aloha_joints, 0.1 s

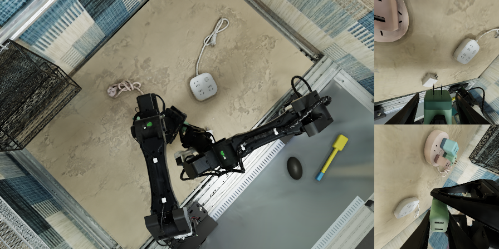R joints 71 104 76 -36 54 -56, 267 29 155, 84 -4 -54, 51 41 76, 26. L joints -33 111 98 -73 26 -43, 283 30 144, -20 -40 -89, 20 -91 36, 65. Camera 212 63 1011, 6 -6 -100, -73 -68 0
[-0.580, 1.946, 1.715, -1.267, 0.455, -0.758, 0.72, 1.231, 1.821, 1.322, -0.623, 0.948, -0.979, 0.29]

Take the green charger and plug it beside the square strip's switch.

[-0.550, 1.957, 1.801, -1.352, 0.461, -0.725, 0.73, 1.231, 1.821, 1.322, -0.623, 0.948, -0.979, 0.00]
